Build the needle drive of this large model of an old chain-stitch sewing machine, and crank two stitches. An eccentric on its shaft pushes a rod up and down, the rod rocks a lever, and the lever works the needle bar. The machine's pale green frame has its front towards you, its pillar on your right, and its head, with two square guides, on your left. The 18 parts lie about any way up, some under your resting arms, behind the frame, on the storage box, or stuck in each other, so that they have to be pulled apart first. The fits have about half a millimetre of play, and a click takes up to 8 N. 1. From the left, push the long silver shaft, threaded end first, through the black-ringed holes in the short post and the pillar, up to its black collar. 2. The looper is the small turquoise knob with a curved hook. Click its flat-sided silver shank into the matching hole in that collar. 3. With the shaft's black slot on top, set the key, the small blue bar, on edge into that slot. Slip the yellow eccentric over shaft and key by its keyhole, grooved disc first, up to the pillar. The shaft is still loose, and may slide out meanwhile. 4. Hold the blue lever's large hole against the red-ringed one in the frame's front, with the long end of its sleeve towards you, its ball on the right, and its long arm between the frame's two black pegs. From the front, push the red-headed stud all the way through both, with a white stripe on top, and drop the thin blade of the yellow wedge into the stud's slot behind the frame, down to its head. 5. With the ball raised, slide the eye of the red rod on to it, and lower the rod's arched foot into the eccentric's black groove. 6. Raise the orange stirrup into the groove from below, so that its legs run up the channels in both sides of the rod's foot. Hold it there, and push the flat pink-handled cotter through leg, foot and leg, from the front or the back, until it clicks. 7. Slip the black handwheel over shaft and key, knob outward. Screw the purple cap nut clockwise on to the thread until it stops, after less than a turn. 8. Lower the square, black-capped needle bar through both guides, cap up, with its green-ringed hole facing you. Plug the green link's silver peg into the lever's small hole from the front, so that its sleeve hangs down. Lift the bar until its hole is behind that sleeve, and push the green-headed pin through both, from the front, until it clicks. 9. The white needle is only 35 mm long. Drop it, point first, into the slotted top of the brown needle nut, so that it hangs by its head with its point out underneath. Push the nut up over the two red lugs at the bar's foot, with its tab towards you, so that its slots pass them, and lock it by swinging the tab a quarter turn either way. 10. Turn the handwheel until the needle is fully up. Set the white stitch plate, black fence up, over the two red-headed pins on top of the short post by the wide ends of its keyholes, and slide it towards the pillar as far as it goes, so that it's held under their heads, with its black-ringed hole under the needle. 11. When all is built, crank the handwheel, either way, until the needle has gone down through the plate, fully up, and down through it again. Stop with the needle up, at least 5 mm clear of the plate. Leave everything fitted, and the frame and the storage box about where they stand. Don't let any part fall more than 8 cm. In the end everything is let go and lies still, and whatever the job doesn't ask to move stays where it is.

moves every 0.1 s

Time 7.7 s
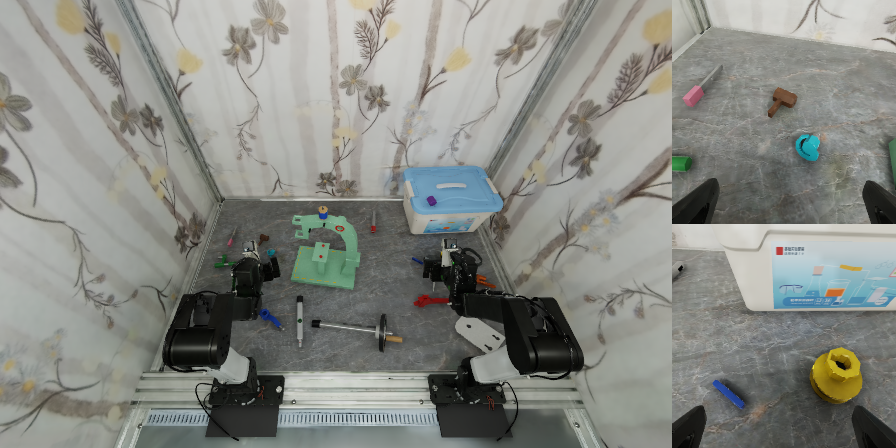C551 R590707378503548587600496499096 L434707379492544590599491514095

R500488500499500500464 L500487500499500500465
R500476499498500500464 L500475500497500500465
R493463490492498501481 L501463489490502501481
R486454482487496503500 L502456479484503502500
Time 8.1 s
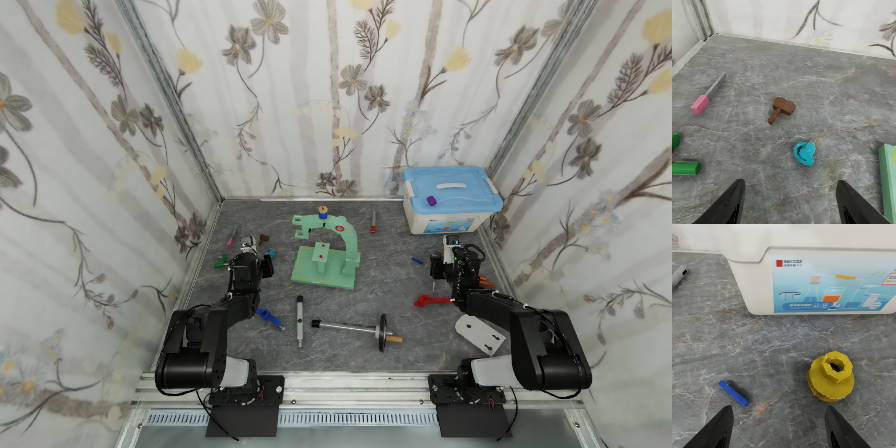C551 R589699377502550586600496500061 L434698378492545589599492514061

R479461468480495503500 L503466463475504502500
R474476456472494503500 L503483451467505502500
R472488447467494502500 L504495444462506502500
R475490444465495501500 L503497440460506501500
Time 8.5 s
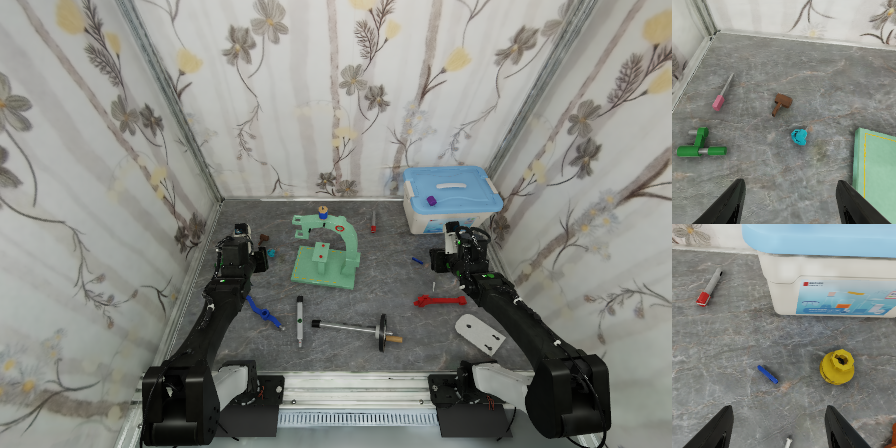C551 R581684369495564577600498507061 L435683369494561579599496511061

R476485443466496499500 L503491439461506501500
R478480442467497498500 L503484438463506500500
R483483447471499497500 L504486443467506499500
R489490453473500495500 L503491447470505499500
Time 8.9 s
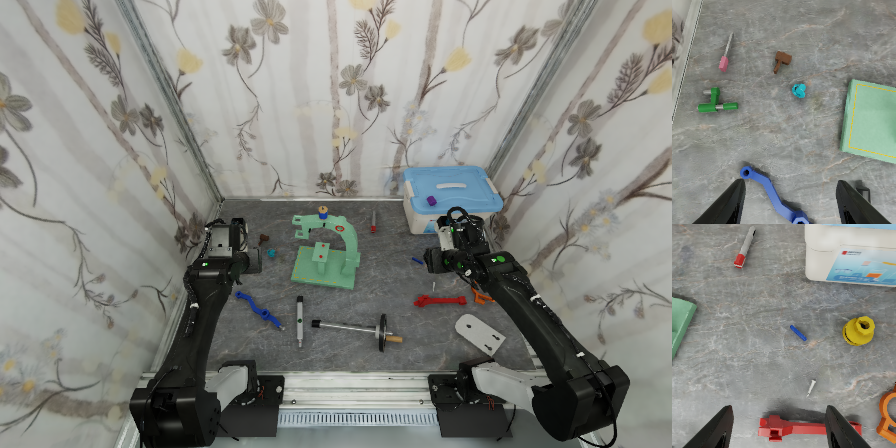C551 R572673358490580559599501515061 L436674357497580560600499507061

R498502465479502495500 L502503460477504499500
R503506475485502496500 L502507471484503499500
R506506484491503497500 L501506481490502499500
R504502491495502498500 L501502489494501500500
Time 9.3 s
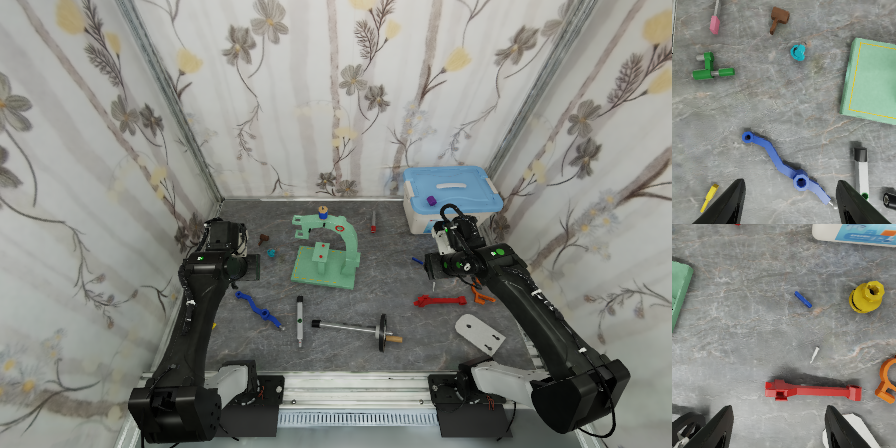C551 R571675351493588547599501514061 L436675350499588547600499505061

R502499496498502499500 L500499493497501500500
R502498498 L500498496
R501497499 L500497497
R500498500 L500497499
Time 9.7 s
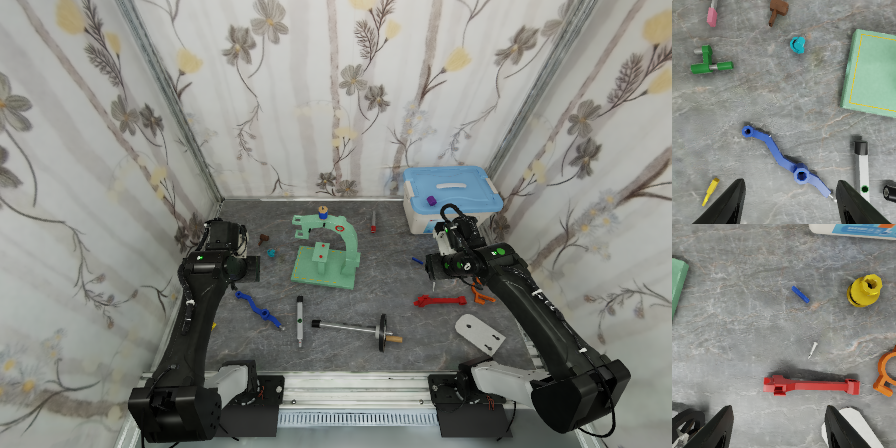C551 R572674350494589546599500513061 L436676348499589545600499504061

L499498499
hold
hold
hold
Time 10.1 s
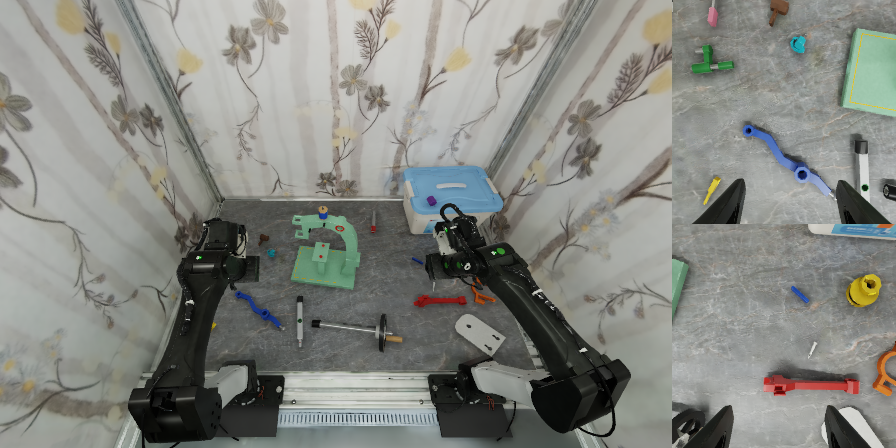C551 R572674350494589546599500512061 L436675348499589545600499504061

hold
R497503498501496501461 L504502499500503499472
R494506495503492502461 L508504498500507498472
R489512490505486504479 L514510495500514497485
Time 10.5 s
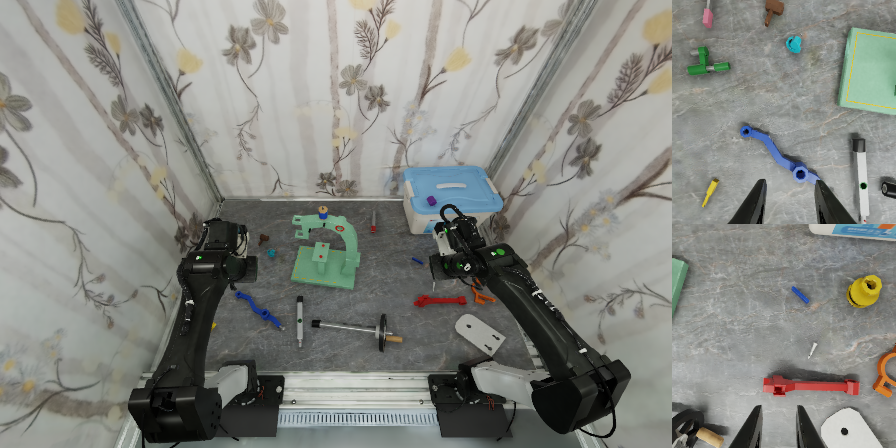C551 R572675350493588546599500514022 L437675348502589545600498500033

R485517486507480505500 L519515493500519496500
R481517485509475507500 L523520491499523495500
R478516487510473508500 L525520492499525495500
R477516488510472509500 L527520493500526494500
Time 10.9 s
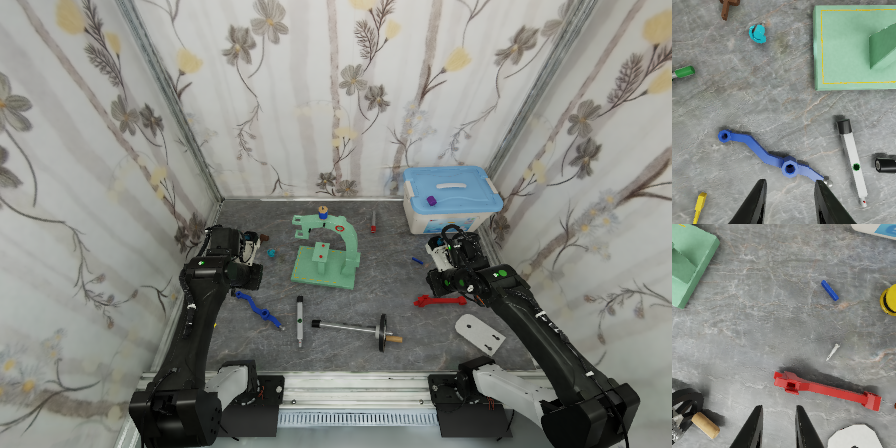C551 R568682343480586547594504534022 L443680345514590542598494480033

R477515489511472509500 L528520492501527494500
R477515489511472509500 L528519492501528494500
R476514488512471509500 L529518492502528494500
R476514487512471509500 L529518492502528493500
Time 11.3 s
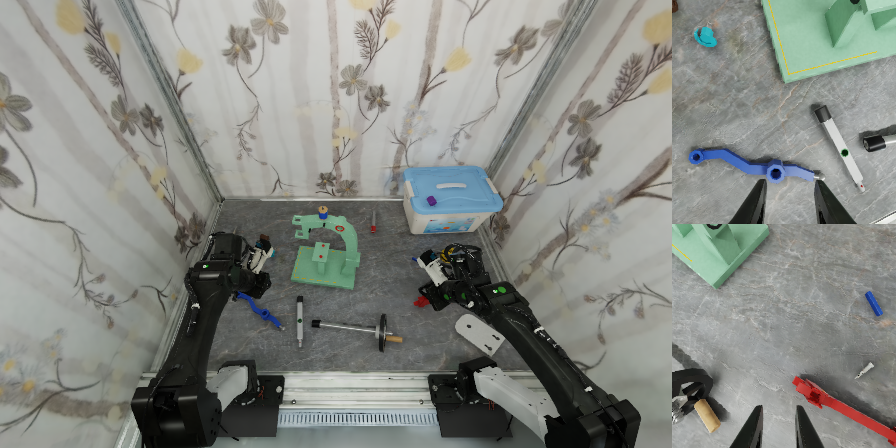C551 R563689339462581546583507556022 L449685342529589537590489457033

R477514487512471510500 L530520491501528493500
R477513486513471510500 L531521490500529493500
R477513485513471510500 L531521490500529493500
R476513484513471510500 L531522489500529493500
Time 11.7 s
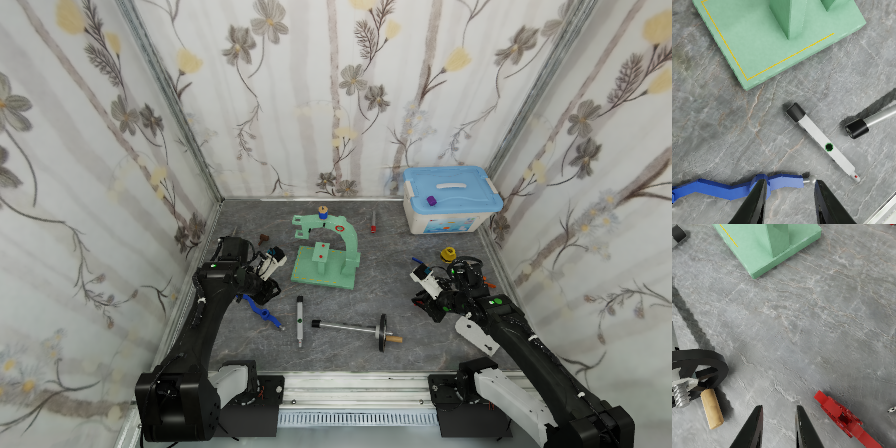C551 R558695334447575540566508574022 L457690340542587527575485435033

R477512483513471510500 L531521488500528492500
R477512482513471511500 L531521487499528492500
R478512482513471511500 L530520487499528492500
R478513481513471511500 L530520486499528492500
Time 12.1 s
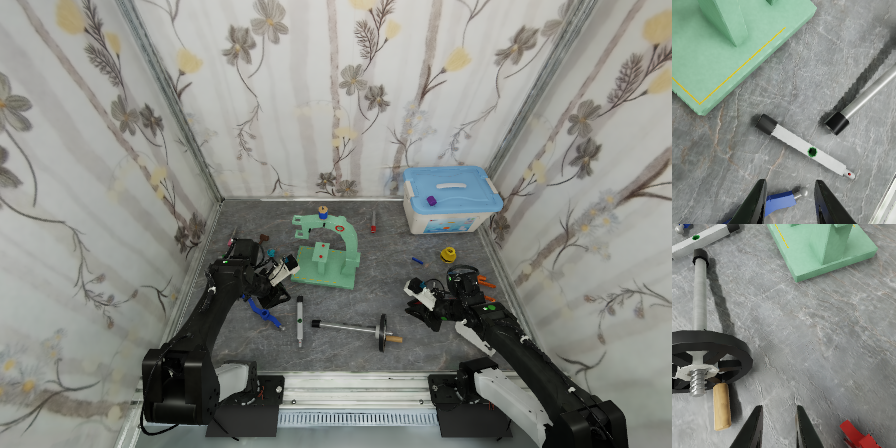C551 R553700329433568530545505589022 L464695337552584514554481418033

R478514481512471511500 L530521485499528492500
R477513486511476510500 L529520484498528491500
R475511492510480509500 L529520483498527491500
R481505495508486508500 L529519483498527491500
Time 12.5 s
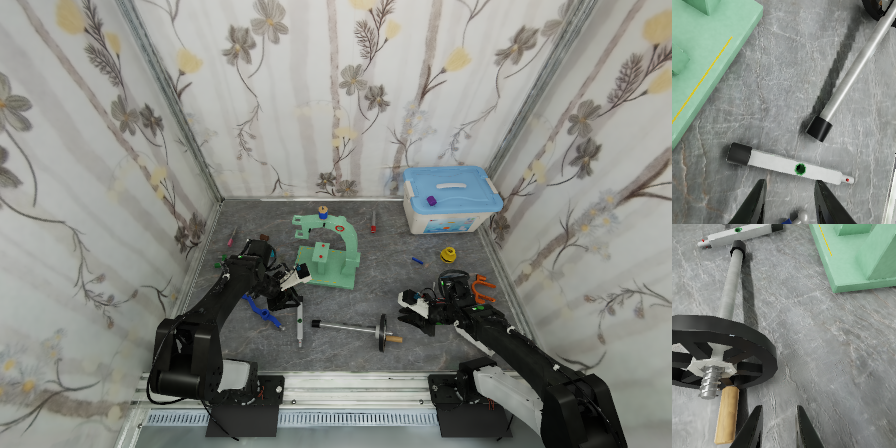C551 R547706326425563520527502596022 L472701335558581499529478407033

R487500497506491507500 L529518482499527491500
R494497497505495506500 L528518482498527491500
R495499495503495505500 L527517483498526491500
R496501492501496504500 L520510487498519493500
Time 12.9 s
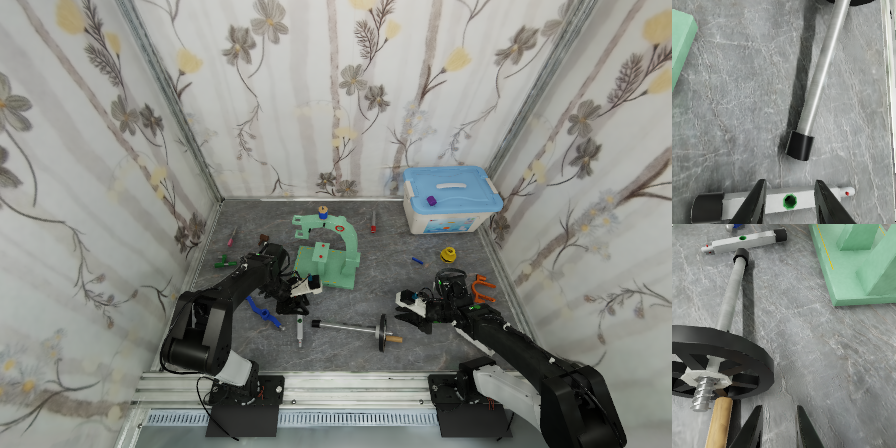C551 R546706327422560520524498597022 L479707331560578482503475403033

R497501492501496504500 L518506490499517493500
R498501493500497503500 L517505491500516493500
R498499496501497502500 L518507488498516493500
R499498499 L514506487497512495500
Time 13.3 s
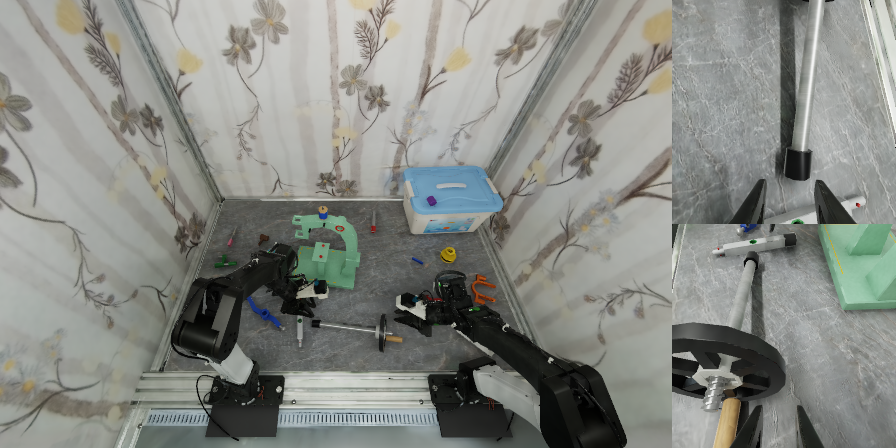C551 R545706325420558518520498598022 L483710330559576474487477404033

L511505489497509495500
L510504490497506496500
L510505490496505496500
L511506489496505497500
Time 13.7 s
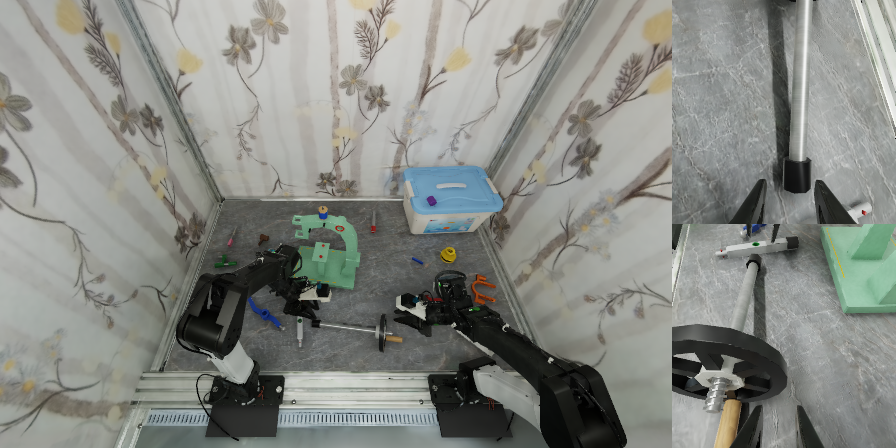C551 R545706325420557517519498598022 L485711329559576471481478404033

L510507489496504497500
L509506489495503497500
L506505490495502498500
L505504489495502498500
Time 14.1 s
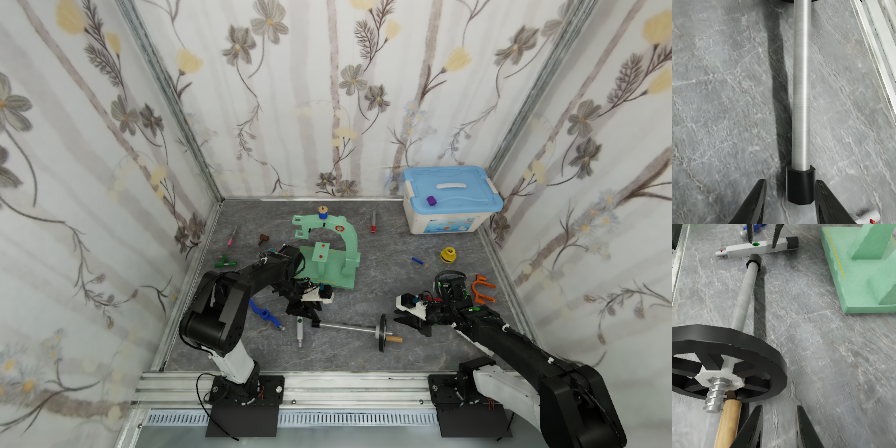C551 R545706325420557517519498598022 L486712329559575470478479405033

L504503489495501498500
L503502489494501498500
L503502488494501498500
L503502488494501499500
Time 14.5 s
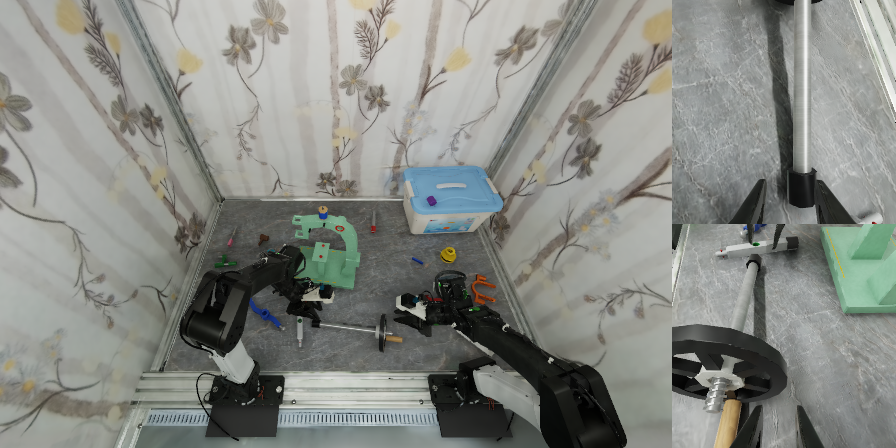C551 R545706325420557517519498598022 L487712329559575470477480405033

L502502488494501499500
L500502490495500500500
L499502492496500500500
L499501495
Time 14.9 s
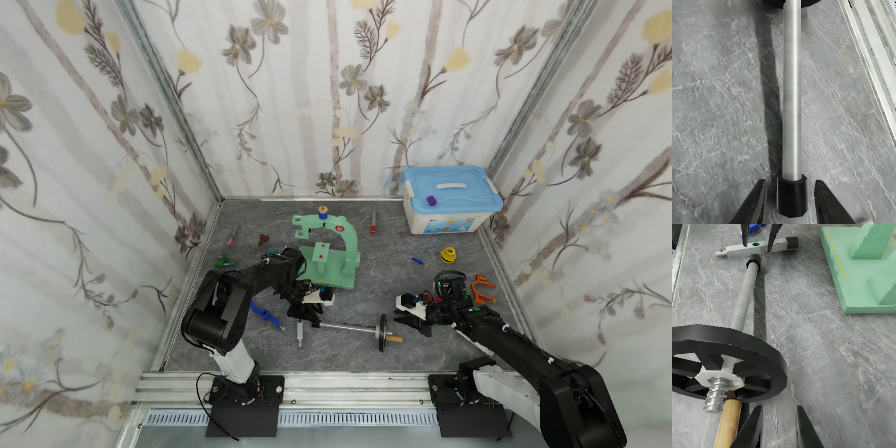C551 R545706325420557517519498598022 L488713327560573467477476406033

L499500498
hold
hold
hold
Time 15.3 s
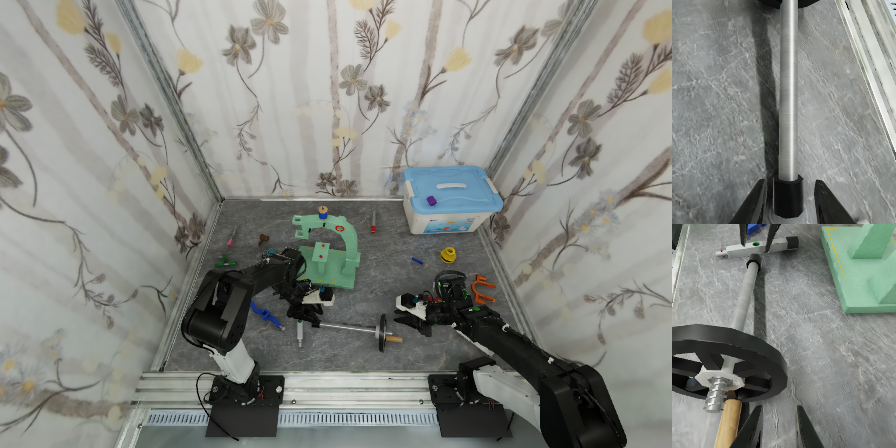C551 R545706325420557517519498598022 L488713326560573466477475406033

hold
R495504501499501500500 L504505499499500501500
R490508502498501500500 L509510497
R487511503 L512513496498500501500
R487511505 L512513498
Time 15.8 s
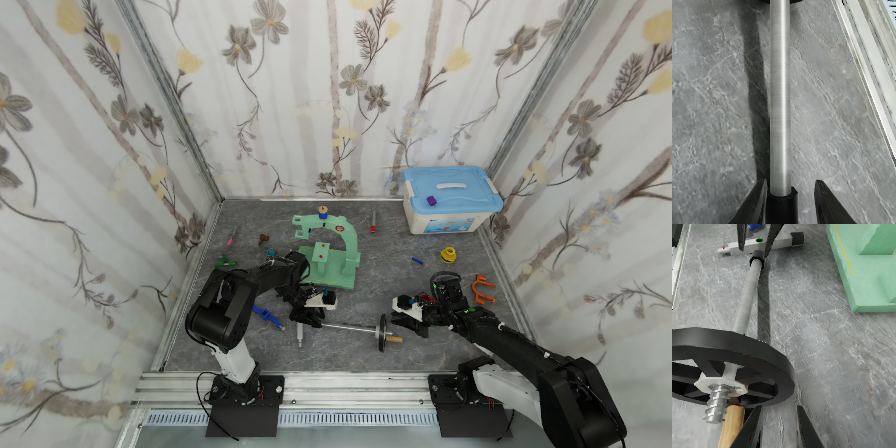C551 R542708324420558515518500598022 L489715324558572463475472407033

R489507507 L511510502
R492503508 L509507504
R492502508 L508505504502498499500
R492504506 L508506504
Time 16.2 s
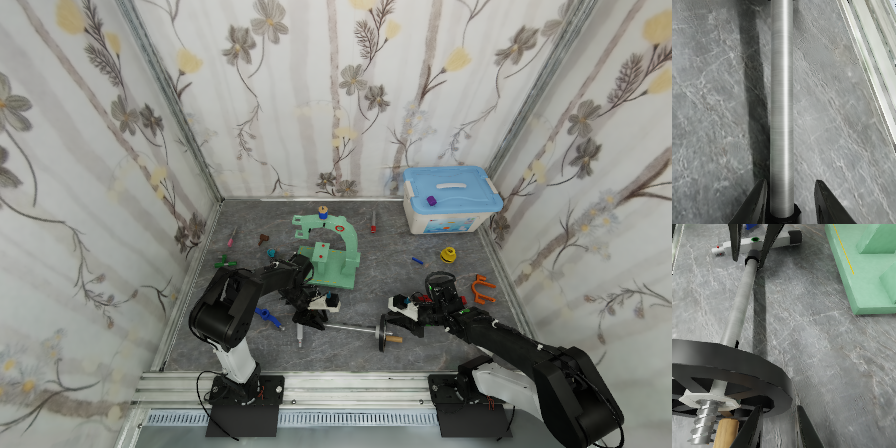C551 R540710326420558516519499598022 L491718323558572463475472407033

R492505505 L508507502
R492506505 L508507501
R493504505 L508506502
R494502504 L507504504
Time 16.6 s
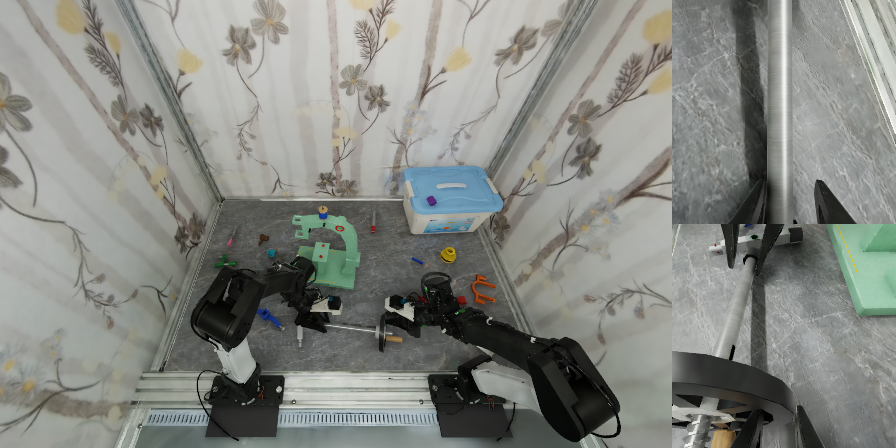C551 R538712326420558516519500598022 L493720322558572462475472407033

R496501504 L505502506
R497500504 L504501505
R498501503 L503500505
R498501502 L503500504
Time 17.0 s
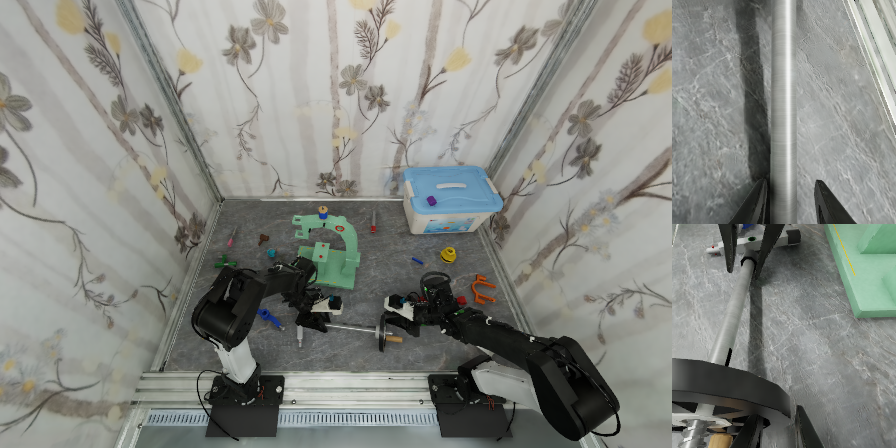C551 R538711327420558517520499598022 L493720322558572463476472407033

R498501502 L503500504
R498501501 L502500503
L502500502
hold
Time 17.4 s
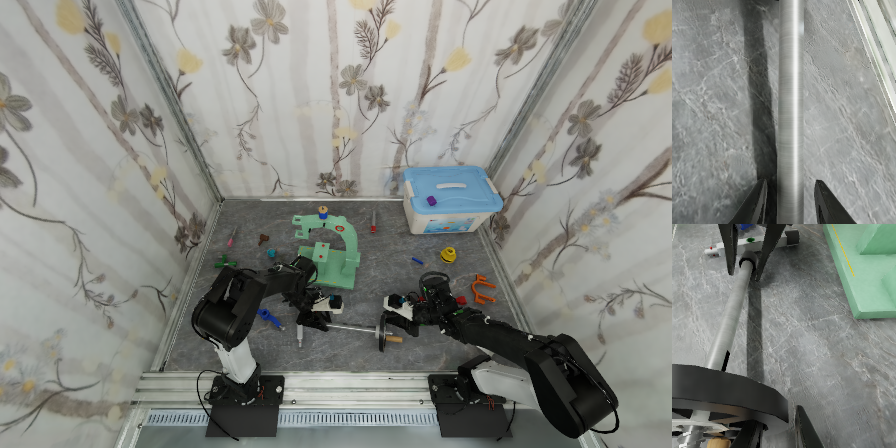C551 R537712327420557517521499598022 L494720323559572464477473407033

hold
hold
hold
hold
